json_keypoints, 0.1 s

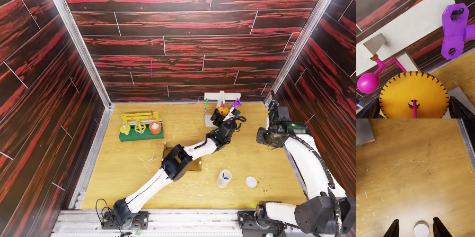R 292 -332 214, 41 -13 -90, -32 -95 -1, 40. L 514 -189 150, 99 -10 -6, -11 -86 -49, 77. Camera -124 62 885, 63 0 -77, 0 -100 -1
{"right": {"points": [242.7, -316.3, 321.9, 301.8, -303.8, 213.9, 282.4, -360.5, 213.4]}, "left": {"points": [394.4, -177.4, 157.7, 508.1, -230.7, 126.3, 519.2, -147.1, 173.9]}}

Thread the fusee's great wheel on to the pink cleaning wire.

{"right": {"points": [242.9, -316.1, 322.1, 302.0, -303.5, 214.1, 282.6, -360.3, 213.6]}, "left": {"points": [400.5, -176.7, 154.3, 516.3, -212.2, 131.4, 523.0, -163.4, 158.8]}}
